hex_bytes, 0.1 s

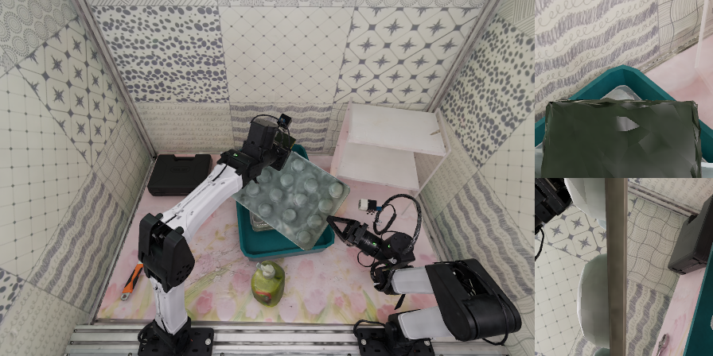R 191 677 399, -82 -12 55, 11 93 36, 4. L 39 575 597, 38 50 78, 84 16 -51, 51. Camera 884, 0 77 64, 100 0 0

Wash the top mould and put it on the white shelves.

800800800800800800FFF811750804800800800800
